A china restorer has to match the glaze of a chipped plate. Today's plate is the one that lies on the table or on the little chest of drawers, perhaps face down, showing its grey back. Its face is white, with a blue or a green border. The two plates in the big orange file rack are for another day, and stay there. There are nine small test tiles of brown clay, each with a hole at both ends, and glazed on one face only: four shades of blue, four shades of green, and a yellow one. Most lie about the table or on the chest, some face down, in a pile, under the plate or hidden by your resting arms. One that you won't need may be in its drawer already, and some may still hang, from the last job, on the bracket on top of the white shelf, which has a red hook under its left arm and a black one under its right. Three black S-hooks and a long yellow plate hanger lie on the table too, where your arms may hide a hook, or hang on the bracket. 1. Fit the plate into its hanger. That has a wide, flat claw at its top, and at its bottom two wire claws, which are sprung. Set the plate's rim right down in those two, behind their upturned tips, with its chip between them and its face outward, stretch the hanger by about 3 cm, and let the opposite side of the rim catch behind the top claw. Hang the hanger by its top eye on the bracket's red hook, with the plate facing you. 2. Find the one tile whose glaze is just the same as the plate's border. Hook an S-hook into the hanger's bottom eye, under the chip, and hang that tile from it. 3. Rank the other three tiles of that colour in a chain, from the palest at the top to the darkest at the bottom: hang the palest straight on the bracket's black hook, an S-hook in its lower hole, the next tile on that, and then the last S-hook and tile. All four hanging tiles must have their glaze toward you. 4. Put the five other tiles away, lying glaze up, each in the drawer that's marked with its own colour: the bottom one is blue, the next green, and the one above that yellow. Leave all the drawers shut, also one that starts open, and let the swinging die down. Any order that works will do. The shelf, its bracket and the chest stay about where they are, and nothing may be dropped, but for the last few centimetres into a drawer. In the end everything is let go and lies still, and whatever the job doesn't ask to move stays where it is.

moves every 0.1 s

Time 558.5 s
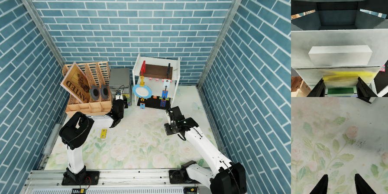C550 R539697344490591541596499526045 L456695407493521598600500508050

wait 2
L501499492
L502499485501499499490
L501499471
L500500457
L500500447
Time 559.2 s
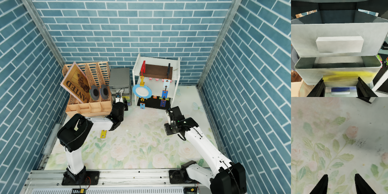C550 R539697344490591541596499526045 L456695402492520598600500508050

L500500446
L499500462
L499500464
L499500465
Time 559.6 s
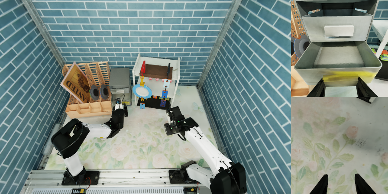C550 R539697344490591541596499526045 L457695389492520598600500508050

L498501464499499500490
L498500467
L498500471
L498501473
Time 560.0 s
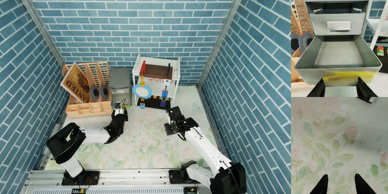C550 R539697344490591541596499526045 L458695382492520598600500509050

L497501476
L496500481
L497500483
L497500484
